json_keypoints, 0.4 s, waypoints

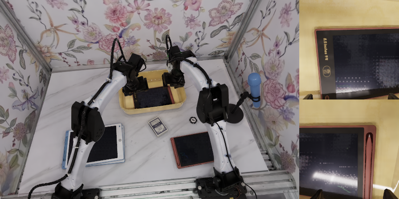R 489 -153 82, 13 18 -97, 6 -98 -18, 59. L 466 14 99, 26 -19 -95, 8 -97 22, 75. Camera -84 -14 847, 55 -3 -84, -8 -100 -2
{"right": {"points": [473.5, -174.7, 198.5, 487.2, -113.7, 88.6, 491.8, -191.4, 74.6]}, "left": {"points": [435.2, 36.7, 212.4, 470.1, -32.3, 109.0, 462.6, 60.4, 88.5]}}

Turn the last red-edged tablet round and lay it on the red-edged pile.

{"right": {"points": [474.6, -175.5, 181.0, 485.4, -114.6, 70.7, 491.2, -193.3, 56.9]}, "left": {"points": [441.7, 43.8, 192.9, 467.4, -28.2, 88.7, 459.8, 64.8, 66.7]}}
